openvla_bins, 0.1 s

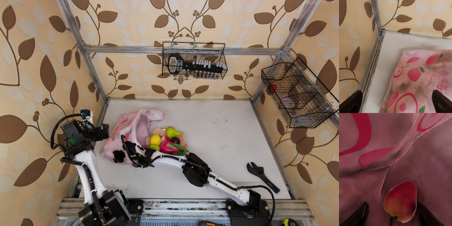R -308 225 927, -86 4 52, 50 -17 85, 67. L -353 71 793, -5 -30 95, 99 -11 1, 93. Camera 917, 1 -63 -77

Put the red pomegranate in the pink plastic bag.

139 121 123 133 130 119 186 128 128 128 128 128 128 255
